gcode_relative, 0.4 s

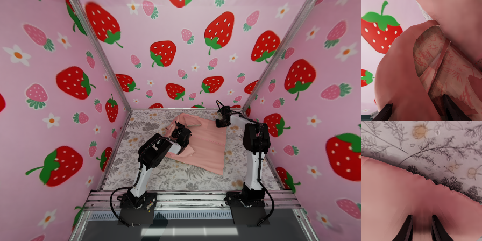R 527 -273 23, 39 3 -92, 7 -100 0, 25. L 465 108 115, 91 41 -11, -32 51 -80, 61. Camera -52 63 799, 64 0 -77, -1 -100 0

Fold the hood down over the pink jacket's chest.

T1 G91 G1 X0.1 Y-0.6 Z0.0 A0.0 B0.0 C0.0 S27.7
T2 G91 G1 X-4.5 Y-9.7 Z1.2 A-3.2 B1.9 C0.3 S74.4
